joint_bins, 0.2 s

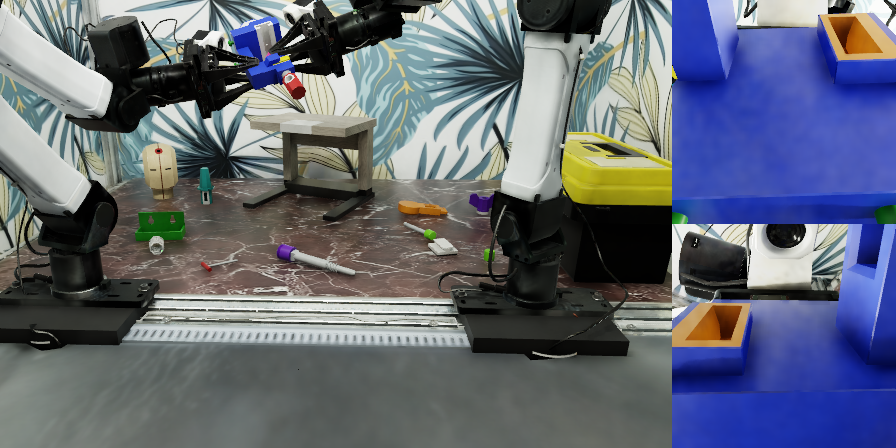R joints 40 86 81 -36 -60 20, 197 46 326, -27 91 -32, 58 -11 -81, 28. L joints -18 51 19 51 64 -75, 175 86 308, 10 -98 14, -53 7 84, 26. Camera -658 -73 354, 95 4 -32, 4 -100 0

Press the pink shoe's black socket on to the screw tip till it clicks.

128 127 127 129 128 128 0 128 127 128 128 127 128 0
